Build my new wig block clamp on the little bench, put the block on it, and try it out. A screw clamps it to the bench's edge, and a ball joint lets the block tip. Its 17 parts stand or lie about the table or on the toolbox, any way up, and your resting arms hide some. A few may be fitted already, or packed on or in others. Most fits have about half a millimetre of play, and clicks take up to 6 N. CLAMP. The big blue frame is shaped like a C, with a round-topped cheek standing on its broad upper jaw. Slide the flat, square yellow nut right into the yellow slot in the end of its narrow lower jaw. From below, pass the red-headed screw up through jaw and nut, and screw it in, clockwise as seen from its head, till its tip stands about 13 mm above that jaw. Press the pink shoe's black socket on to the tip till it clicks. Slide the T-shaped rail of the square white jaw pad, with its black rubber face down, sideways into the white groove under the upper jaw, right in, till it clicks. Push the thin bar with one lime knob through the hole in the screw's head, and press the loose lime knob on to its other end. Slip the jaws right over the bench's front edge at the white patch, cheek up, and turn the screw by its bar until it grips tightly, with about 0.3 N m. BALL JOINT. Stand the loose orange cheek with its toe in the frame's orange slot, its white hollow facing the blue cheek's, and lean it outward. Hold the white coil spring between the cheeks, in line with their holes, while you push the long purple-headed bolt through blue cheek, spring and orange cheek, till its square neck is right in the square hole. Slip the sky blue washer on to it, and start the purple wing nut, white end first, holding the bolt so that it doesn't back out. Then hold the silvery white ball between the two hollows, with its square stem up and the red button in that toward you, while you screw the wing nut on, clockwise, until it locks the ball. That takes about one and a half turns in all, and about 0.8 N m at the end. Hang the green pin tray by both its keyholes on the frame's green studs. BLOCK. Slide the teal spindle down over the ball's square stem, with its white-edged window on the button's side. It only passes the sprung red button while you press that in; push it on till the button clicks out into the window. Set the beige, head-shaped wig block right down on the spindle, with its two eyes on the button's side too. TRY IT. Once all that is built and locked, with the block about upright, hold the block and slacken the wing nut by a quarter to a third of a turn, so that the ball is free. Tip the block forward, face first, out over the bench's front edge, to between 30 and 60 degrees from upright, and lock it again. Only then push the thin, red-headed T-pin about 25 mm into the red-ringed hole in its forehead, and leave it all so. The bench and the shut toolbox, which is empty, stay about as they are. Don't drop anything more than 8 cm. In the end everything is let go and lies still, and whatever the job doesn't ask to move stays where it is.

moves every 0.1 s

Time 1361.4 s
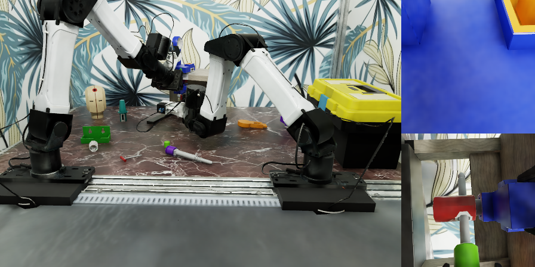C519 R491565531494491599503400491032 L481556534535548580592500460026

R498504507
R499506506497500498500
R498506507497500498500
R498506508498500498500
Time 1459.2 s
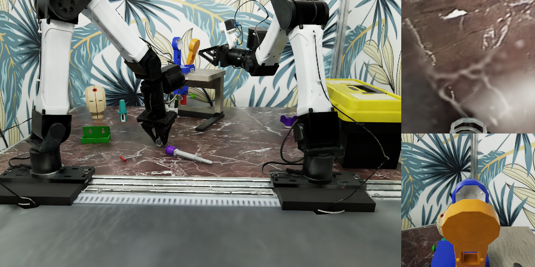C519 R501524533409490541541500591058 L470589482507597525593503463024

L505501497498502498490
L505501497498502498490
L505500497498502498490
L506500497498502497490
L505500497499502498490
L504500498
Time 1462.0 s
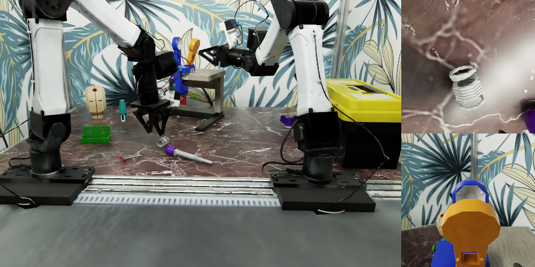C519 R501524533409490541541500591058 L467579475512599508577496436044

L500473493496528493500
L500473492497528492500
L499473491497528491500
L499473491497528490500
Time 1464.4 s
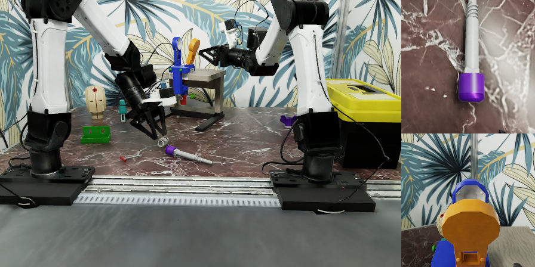C519 R501524533409490541541500591058 L473578465554579471454498411044

L504497494499505492500
L504496496498503494500
L503495495497501496500
L502496495497500496500
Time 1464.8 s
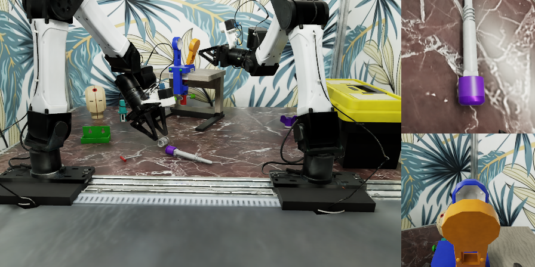C519 R501524533409490541541500591058 L473578465555578470451501413044

L502495495496500497500
L501496495497500497500
L501497496497500498500
L500498497
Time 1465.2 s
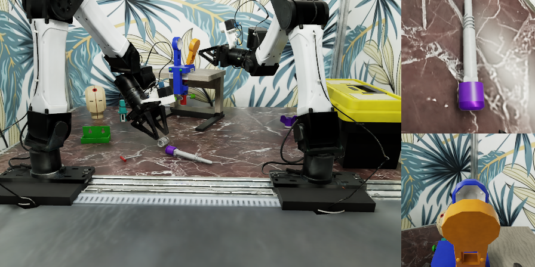C519 R501524533409490541541500591058 L474578465558576469451501413044

L499499497
L499500498
hold
hold
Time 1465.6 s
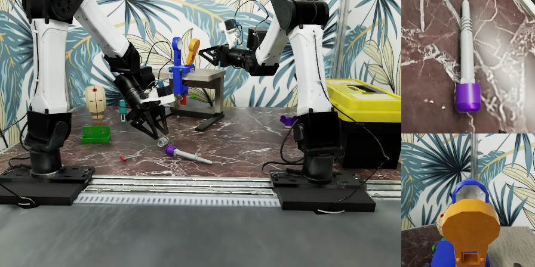C519 R501524533409490541541500591058 L474577464558575468451500413044

hold
hold
L508509500504500499500
L515516499506500498500
L519519500508500497500
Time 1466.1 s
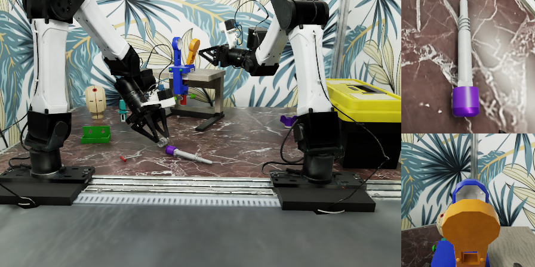C519 R501524533409490541541500591058 L475580462558575468450501413044

L521517503508500497500
L517512508508499497500
L512510507506498499500
L509509504504498500500
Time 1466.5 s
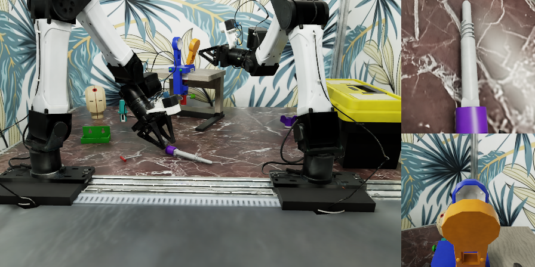C519 R501524533409490541541500591058 L479583461560574470450506414044

L507510501502498501500
L505510499501499502500
L504510499
L504509499501499502500
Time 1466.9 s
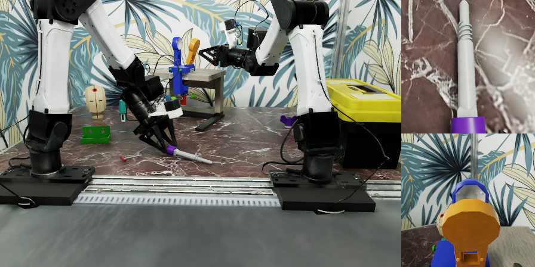C519 R501524533409490541541500591058 L480586460560574469450504414044

L504509498501499503500
L504507500501499502500
L503505502502499502500
L502504504502498502500
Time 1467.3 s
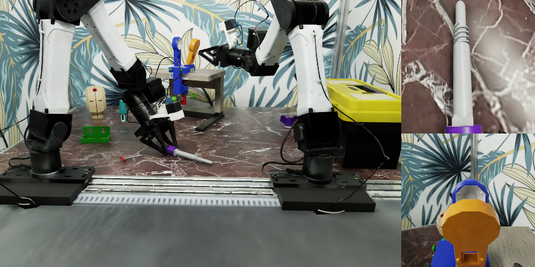C519 R501524533409490541541500591058 L481587459559574468450503414044

L501504504503498502500
L501504504503499501500
L501504503503499501500
L501503503
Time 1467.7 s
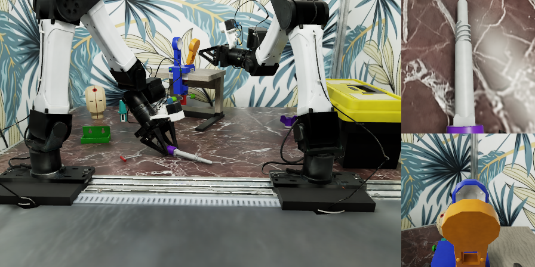C519 R501524533409490541541500591058 L481587459559575469451503413044

L501502503
L500501502
hold
hold
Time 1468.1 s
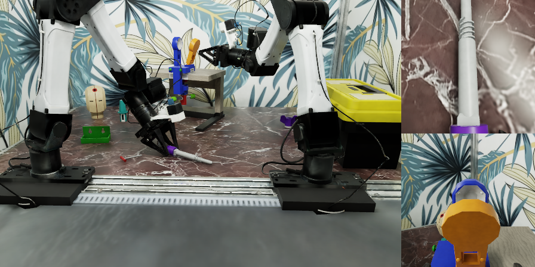C519 R501524533409490541541500591058 L481588460559576471451504413044

hold
L500499499500500500460
L500500499500500500460
L500499500500500500475
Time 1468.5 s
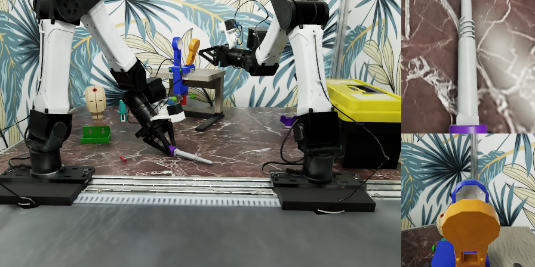C519 R501524533409490541541500591058 L481588460559576471451504413026

L500499500500500500475
L500499499500500500475
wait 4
L499489499499500500490
L498479499498500500490
L501467508501499495490
L507456519505498490490
L510460521506498488490
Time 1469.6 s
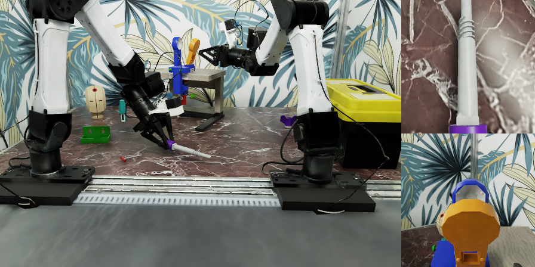C519 R501524533409490541541500591058 L480584459558576471452503412026

L510461529509497485490
L509462532510498482490
L510464533511498482490
L511457538514499479490
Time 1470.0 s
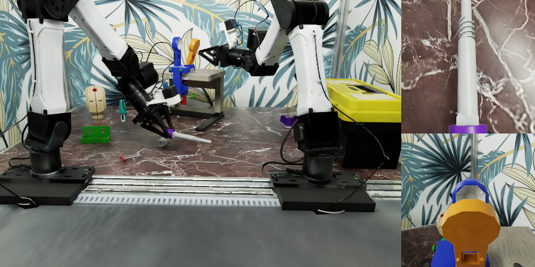C519 R501524533409490541541500591058 L480577468566572480458514410026

L511452540516499477490
L510454537515500479490
L508451538517500478490
L506448538519500478490
